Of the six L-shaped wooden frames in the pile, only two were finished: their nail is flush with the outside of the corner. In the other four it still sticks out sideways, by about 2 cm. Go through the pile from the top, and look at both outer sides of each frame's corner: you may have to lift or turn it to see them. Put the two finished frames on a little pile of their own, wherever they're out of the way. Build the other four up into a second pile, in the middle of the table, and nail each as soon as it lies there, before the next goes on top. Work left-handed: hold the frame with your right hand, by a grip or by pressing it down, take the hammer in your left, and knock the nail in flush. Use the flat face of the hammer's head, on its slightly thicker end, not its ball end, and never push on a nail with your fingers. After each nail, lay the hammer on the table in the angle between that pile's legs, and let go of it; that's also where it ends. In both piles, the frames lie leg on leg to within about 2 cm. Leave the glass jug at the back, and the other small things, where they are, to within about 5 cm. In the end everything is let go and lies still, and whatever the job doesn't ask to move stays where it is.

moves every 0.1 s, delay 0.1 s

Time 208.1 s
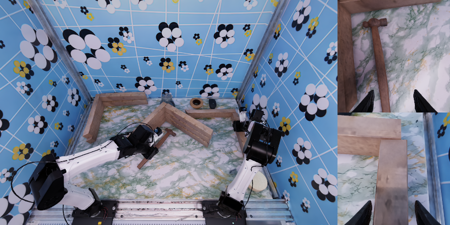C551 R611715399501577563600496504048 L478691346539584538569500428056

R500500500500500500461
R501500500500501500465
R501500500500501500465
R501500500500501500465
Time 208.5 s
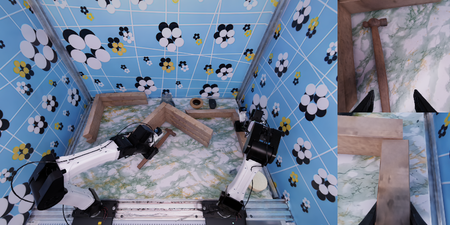C551 R611715399500577563600496504035 L478691346539584538569500428056

R501490500
R501479500
R501459500
R501439499
R501431500
R501425501503500500490
R501431507508500499490
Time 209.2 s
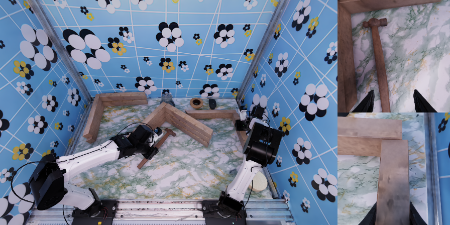C551 R611712396500583556600497503035 L478691346539584538569500428056

R502435513512499498490
R503438516514499498490
R503439518515498498490
R504438521516498497490
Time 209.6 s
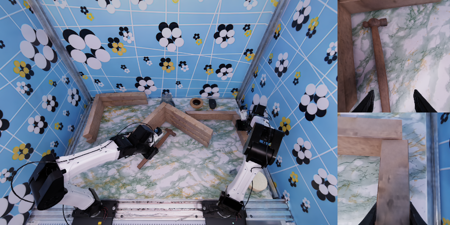C551 R610710394500586551600499502035 L478691346539584538569500428056

R504438521517498497490
R504441520517498497490
R501452517514498498490
R499469512510498500490
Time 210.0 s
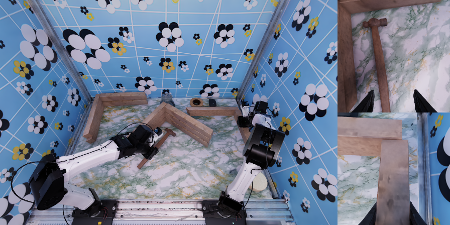C551 R611700397502582557600496503035 L478691346539584538569500428056

R499488507506499501490
R500502502
R500506500
R501507500
